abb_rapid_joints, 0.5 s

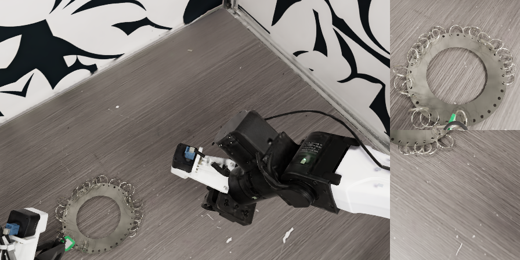R joints 17 80 52 -32 -12 -15, 315 -166 120, 41 33 -85, 59 -80 -3, 30. L joints -16 101 59 -4 30 25, 396 92 108, 40 -65 -64, -83 -56 4, 17. Camera 136 -4 753, 41 -30 -86, -59 -81 0
T_ROB_R: MoveAbsJ [16.9,80.5,52.4,-31.9,-12.1,-14.6], vmax, fine, tool0;
T_ROB_R: g_MoveTo 29.7;
T_ROB_L: MoveAbsJ [-16.3,100.6,59.5,-4.3,29.7,25.4], vmax, fine, tool0;
T_ROB_L: g_MoveTo 17.1;

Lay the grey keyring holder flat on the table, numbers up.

T_ROB_R: MoveAbsJ [12.7,71.9,49.7,-27.9,-12.9,-12.9], vmax, fine, tool0;
T_ROB_R: g_MoveTo 30.1;
T_ROB_L: MoveAbsJ [-16.6,101.2,60.4,-3.1,28.2,25.0], vmax, fine, tool0;
T_ROB_L: g_MoveTo 12.7;
